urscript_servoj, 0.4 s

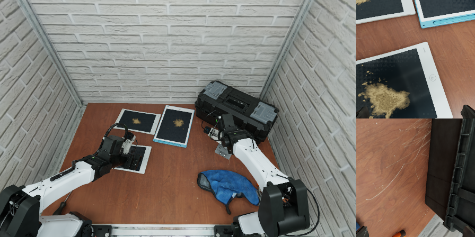R joints 12 81 61 -41 22 -51, 349 -293 162, 52 -27 -81, 67 -45 58, 92. L joints -25 75 38 -13 -2 -1, 310 159 106, 60 -26 -76, -41 -91 0, 93. Camera -122 -56 891, 64 0 -77, 0 -100 1
servoj([0.2178, 1.4182, 1.0679, -0.7076, 0.3822, -0.8846]) # right
rq_move(3) # right
servoj([-0.4314, 1.3019, 0.6713, -0.2255, -0.0302, -0.0211]) # left
rq_move(2) # left

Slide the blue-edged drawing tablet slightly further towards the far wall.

halt
